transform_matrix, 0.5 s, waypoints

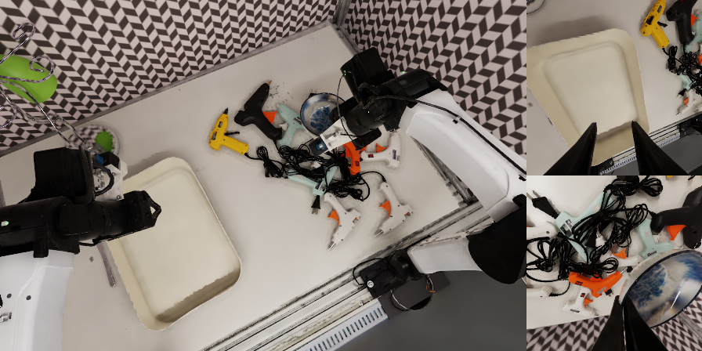R 340 -296 138, 25 3 -97, 96 13 25, 5. L 343 168 191, 15 -26 -96, -19 -95 23, 45. Camera 146 5 750, 28 -14 -95, -45 -90 0
right matrix: -0.133 0.959 0.252 0.340 0.991 0.128 0.034 -0.296 0.000 0.254 -0.967 0.138; gripper: 0.005
left matrix: 0.970 -0.193 0.145 0.343 -0.151 -0.954 -0.257 0.168 0.188 0.228 -0.955 0.191; gripper: 0.045

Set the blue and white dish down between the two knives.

right matrix: -0.439 0.869 0.227 0.314 0.899 0.421 0.125 -0.191 0.014 0.259 -0.966 0.158; gripper: 0.000
left matrix: 0.974 -0.210 0.084 0.333 -0.172 -0.931 -0.323 0.092 0.146 0.300 -0.943 0.208; gripper: 0.046
